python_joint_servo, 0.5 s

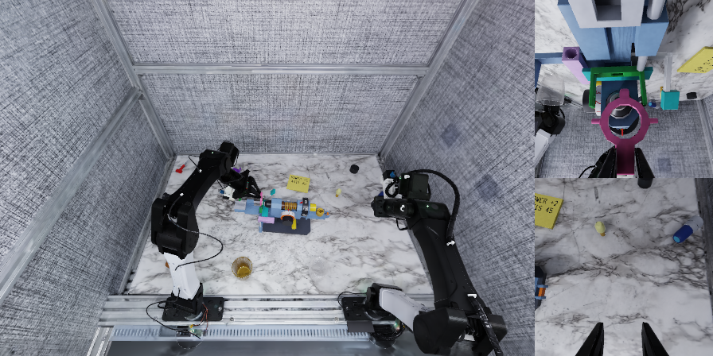R joints -9 63 62 -53 -5 -7, 285 -334 217, 60 0 -80, -1 -100 0, 30. L joints -15 109 98 -68 44 -104, 349 90 191, -4 -70 -71, 100 -9 3, 15. Camera -132 55 878, 63 0 -78, 0 -100 0
right.servo_j([-0.155, 1.099, 1.083, -0.925, -0.094, -0.114])
right.gripper.move(0.030)
left.servo_j([-0.257, 1.907, 1.711, -1.186, 0.763, -1.816])
left.gripper.move(0.015)

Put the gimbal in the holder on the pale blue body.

left.servo_j([-0.256, 1.912, 1.711, -1.205, 0.775, -1.818])
left.gripper.move(0.000)
